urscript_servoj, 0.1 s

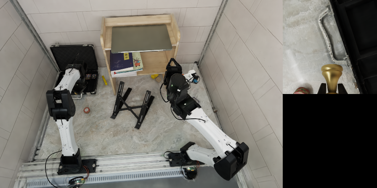R joints 30 60 59 3 37 91, 350 -219 413, 99 -13 3, -3 -2 100, 51. L joints -3 128 114 -72 -21 -70, 453 340 95, 8 35 -93, 92 -38 -7, 14. Camera -182 -38 956, 56 -4 -83, -7 -100 0
servoj([0.5190, 1.0444, 1.0313, 0.0497, 0.6431, 1.5812]) # right
rq_move(115) # right
servoj([-0.0458, 2.2362, 1.9871, -1.2517, -0.3612, -1.2166]) # left
rq_move(217) # left

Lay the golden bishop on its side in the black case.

rq_move(114) # right
servoj([-0.0562, 2.3437, 2.1108, -1.1870, -0.5701, -1.2624]) # left
rq_move(255) # left
